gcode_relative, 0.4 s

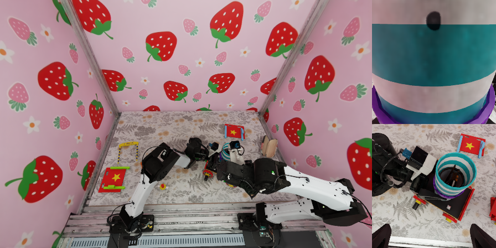R 161 -133 271, 69 5 -72, 9 -100 1, 96. L 266 -167 132, -27 -96 0, -96 27 -2, 73. Camera -132 66 863, 67 -2 -74, -2 -100 1

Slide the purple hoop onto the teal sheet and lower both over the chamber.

T1 G91 G1 X0.0 Y0.0 Z0.0 A0.0 B0.0 C0.0 S95.9
T2 G91 G1 X-0.1 Y-0.1 Z-1.0 A0.0 B0.0 C0.0 S68.5
